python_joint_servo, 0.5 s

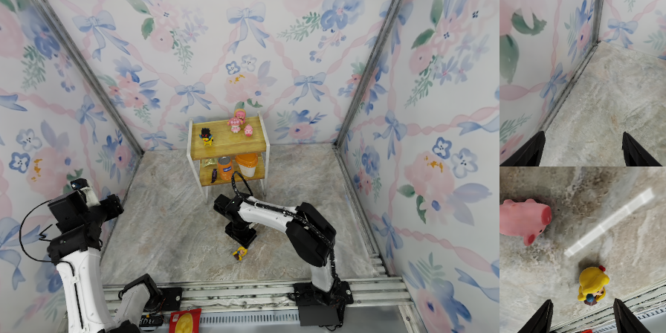R joints 54 108 80 -63 -9 94, 178 -15 67, -16 7 -99, -64 -77 5, 57. L joints 30 49 58 -43 4 2, 252 433 280, 75 34 -57, 42 -91 0, 77. Camera -100 -71 892, 62 1 -78, -3 -100 -3
right.servo_j([0.940, 1.885, 1.401, -1.108, -0.155, 1.643])
right.gripper.move(0.057)
left.servo_j([0.517, 0.851, 1.017, -0.755, 0.070, 0.030])
left.gripper.move(0.077)

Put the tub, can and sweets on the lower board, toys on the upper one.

right.servo_j([0.952, 1.890, 1.382, -1.127, -0.182, 1.672])
